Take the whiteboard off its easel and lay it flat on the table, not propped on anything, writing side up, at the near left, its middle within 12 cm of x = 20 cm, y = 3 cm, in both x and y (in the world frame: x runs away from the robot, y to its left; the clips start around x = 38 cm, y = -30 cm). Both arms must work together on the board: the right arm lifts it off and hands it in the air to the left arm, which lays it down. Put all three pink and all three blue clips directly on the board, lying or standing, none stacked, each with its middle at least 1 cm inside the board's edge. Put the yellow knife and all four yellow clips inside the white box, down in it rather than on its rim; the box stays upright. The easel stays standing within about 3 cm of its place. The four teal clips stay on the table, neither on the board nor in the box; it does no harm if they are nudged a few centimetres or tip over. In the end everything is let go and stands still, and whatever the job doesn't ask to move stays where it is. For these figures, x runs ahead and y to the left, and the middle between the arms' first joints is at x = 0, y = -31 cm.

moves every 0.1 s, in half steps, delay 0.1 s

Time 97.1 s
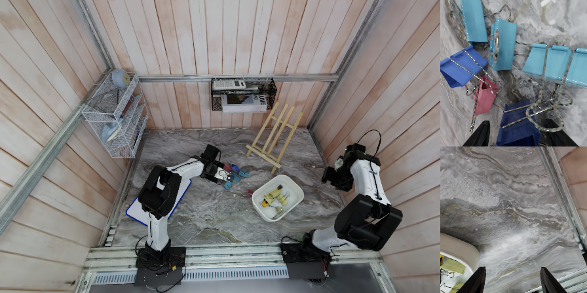C551 R624688346507599515588501452060 L500713376540586531460546421047

L502498499499502498463
L499500498500502500470
L499500498500502500470
L499500498500500500470
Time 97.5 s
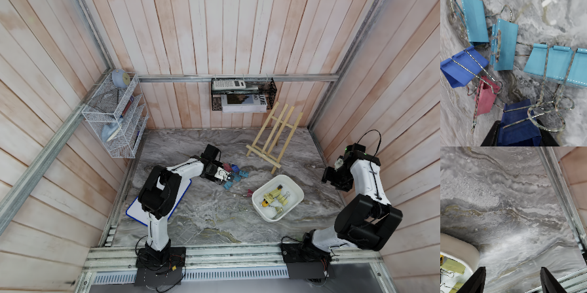C551 R624688346507599515588501452060 L500713376540586531461547421031

L491480489498500501490
L484460479496502502490
L465414470495496502490
L451370465496492502490
L423360484498466501490
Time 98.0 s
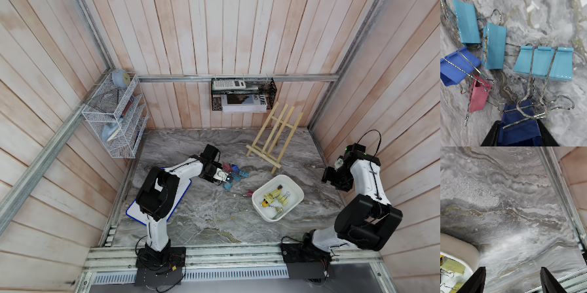C551 R624688346507599515588501452060 L498712373539588527459543419031

L400372506501440502490
L363424518494406507490
L336464521489382509490
L319484522492366510490
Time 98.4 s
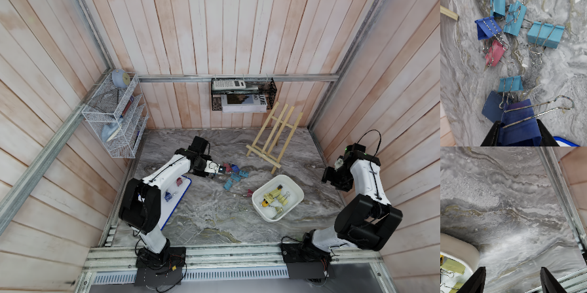C551 R624688346507599515588501452060 L482694372529589535483541410031

L311490515496358511490
L310488507502356510490
L309484505509356511490
L310480502518360511490
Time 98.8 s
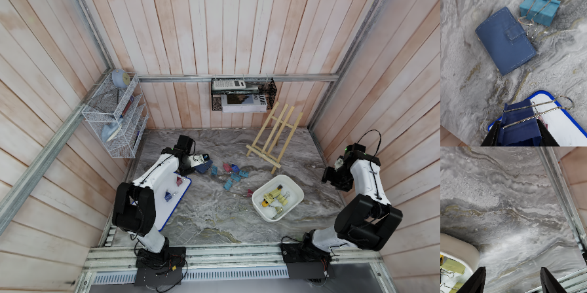C551 R624688346507599515588501452060 L455695374499592538541536416031

L314476500523362512490
L338484501527382512490
L361492508532398512490
L406532510526430510490
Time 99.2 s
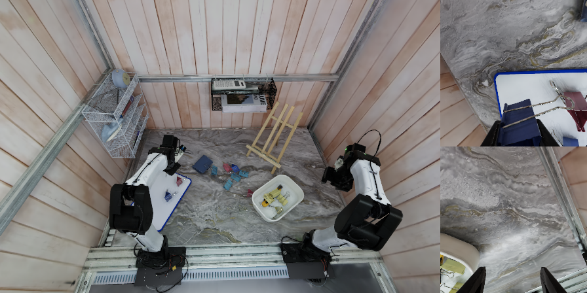C551 R624688346507599515588501452060 L429695374472590534580542457031

L436568513521454508490
L463580510512474508490
L474570511508484507490
L481534515510488508490
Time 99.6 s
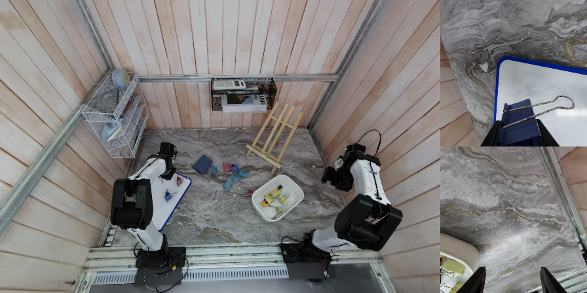C551 R624688346507599515588501452060 L421708371464589529587543475031

L481512515510490508490
L480496513510492508526
L482496508508492507526
L481494506506492508523
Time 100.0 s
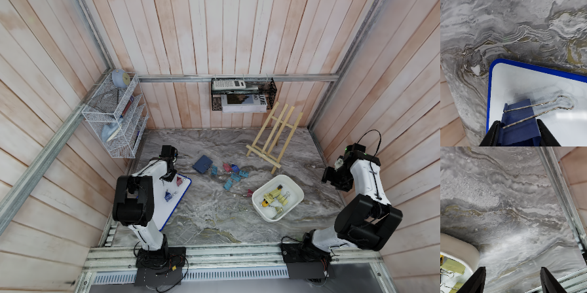C551 R624688346507599515588501452060 L421712372463588530587544477044

L481494506506492508500
L480494505506492508500
L482494504506492508500
L484496503505492506500
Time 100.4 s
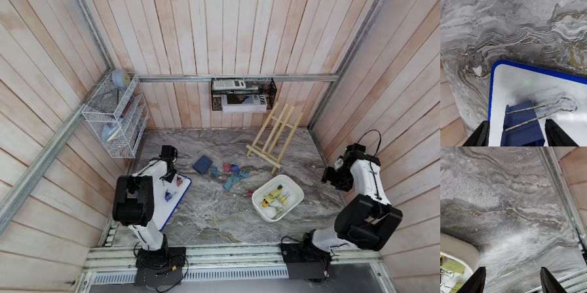C551 R624688346507599515588501452060 L420712372462587530587545478056

L490496502502494505500
L495498502
L496500502
L501498502
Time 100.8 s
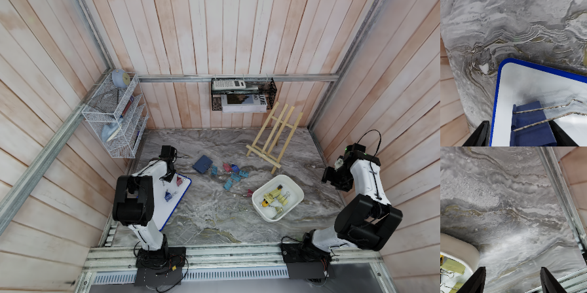C551 R624688346507599515588501452060 L418711373459586530586548481056

L501498502
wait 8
L508480488497500499500
L512460473495500498500
L532426464492504497500
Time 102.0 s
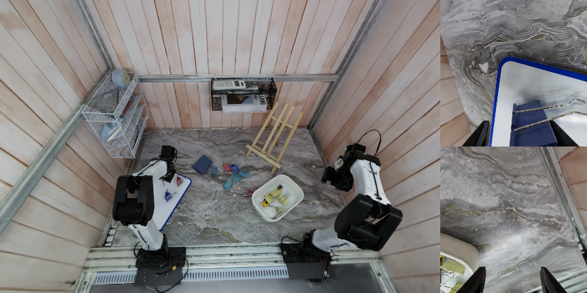C551 R624688346507599515588501452060 L418711372458586530586548481056

L551394462492508497500
L588400487490530492500
L615428503481550487500
L647472511469572481495
